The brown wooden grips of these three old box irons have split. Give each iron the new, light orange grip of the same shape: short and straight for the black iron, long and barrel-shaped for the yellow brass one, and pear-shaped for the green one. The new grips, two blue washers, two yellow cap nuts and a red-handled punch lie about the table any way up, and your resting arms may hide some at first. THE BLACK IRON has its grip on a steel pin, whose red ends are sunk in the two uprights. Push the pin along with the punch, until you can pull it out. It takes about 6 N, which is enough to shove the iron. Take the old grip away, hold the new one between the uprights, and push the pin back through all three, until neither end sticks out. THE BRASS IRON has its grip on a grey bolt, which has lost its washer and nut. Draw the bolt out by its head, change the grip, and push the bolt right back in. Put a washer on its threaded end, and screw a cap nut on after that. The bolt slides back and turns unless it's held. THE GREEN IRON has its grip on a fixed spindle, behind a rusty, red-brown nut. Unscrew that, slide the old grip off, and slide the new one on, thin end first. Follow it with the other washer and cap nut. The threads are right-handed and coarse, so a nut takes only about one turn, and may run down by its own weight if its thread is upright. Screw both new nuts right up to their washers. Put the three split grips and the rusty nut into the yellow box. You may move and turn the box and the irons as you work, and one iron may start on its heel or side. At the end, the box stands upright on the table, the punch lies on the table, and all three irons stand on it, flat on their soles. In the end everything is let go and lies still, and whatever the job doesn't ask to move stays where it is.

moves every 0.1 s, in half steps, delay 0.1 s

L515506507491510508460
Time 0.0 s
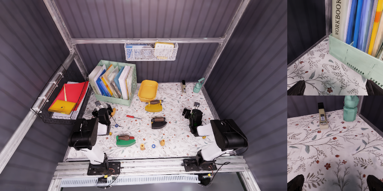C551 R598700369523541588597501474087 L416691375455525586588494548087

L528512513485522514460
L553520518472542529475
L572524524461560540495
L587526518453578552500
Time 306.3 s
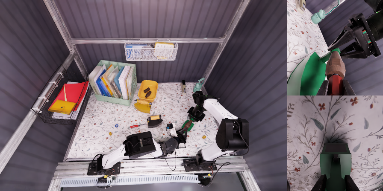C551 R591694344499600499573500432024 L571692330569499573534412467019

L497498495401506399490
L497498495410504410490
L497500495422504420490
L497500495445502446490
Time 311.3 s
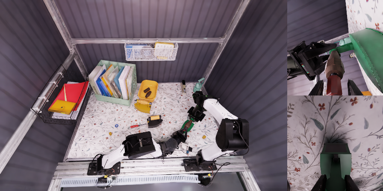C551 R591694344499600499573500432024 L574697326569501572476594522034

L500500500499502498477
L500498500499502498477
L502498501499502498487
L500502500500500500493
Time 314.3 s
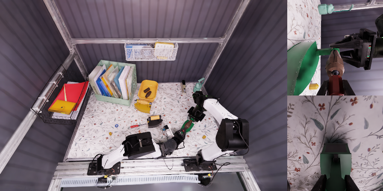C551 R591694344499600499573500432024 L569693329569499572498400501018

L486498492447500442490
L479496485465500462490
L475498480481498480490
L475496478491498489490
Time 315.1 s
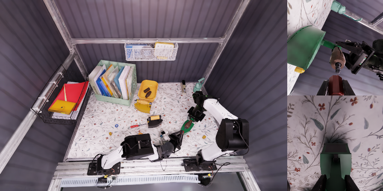C551 R591694344499600499573500432024 L564696325569501572469410531018

L498490499
L498492499
L498492499
L500492500
L500494500
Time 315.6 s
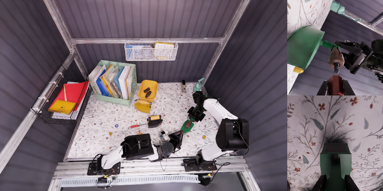C551 R591694344499600499573500432024 L564696325569500572468410531018

L500494500
L500496500
hold
L500498500502500501504
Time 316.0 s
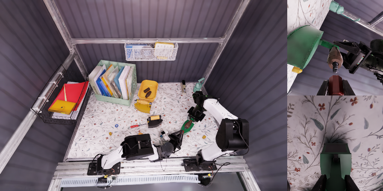C551 R591694344499600499573500432024 L564695325569500573467410530018

L500500500500500500490
L500500500500500500493
L494492505505500506493
L488482511508500509493
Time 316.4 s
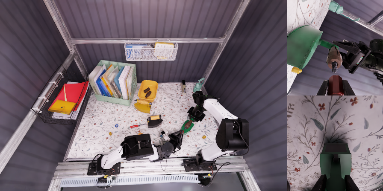C551 R591694344499600499573500432024 L564695325569499573468410530018

L468456524518500518490
L452436534525500527490
L430418564538496539504
L421410587546492548500
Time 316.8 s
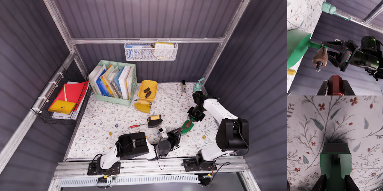C551 R591694344499600499573500432024 L558685328568497573473406521018

L419428613551486559490
L424450627552484570490
L434486641549482580504
L440508649545482587500
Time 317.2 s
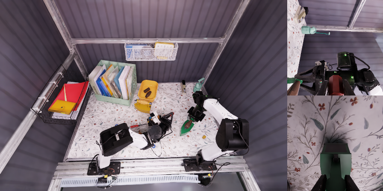C551 R591694344499600499573500432024 L542665347559490580492401494018

L452522657539484591490
L458522659537488593490
L461538662531492597504
L465566663523496603500
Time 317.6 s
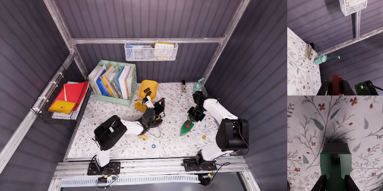C551 R591694344499600499573500432024 L530659373549493587532409474018

L465596663512502612490
L464610660504506616490
L463616656497516618504
L462626653490522620500
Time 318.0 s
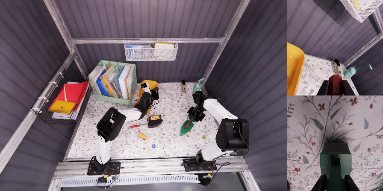C551 R591694344499600499573500432024 L522662401544505590571438468018

L468636639484530614490
L475644622479534604490
L489650591475532582504
L500652567474528563500
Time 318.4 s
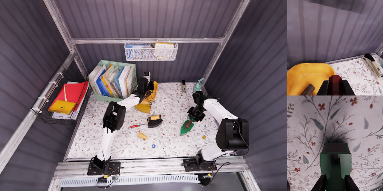C551 R591694344499600499573500432024 L518668426543525587590479462018

L503666532470522543490
L502672513470516531490
L499670496468510522504
L495656494473506515500
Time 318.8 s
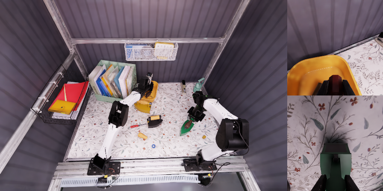C551 R591694344499600499573500432024 L519685433543541580589494455018

L495624496478504510490
L494600498482502505490
L494574500487502502504
L495556503489502501500
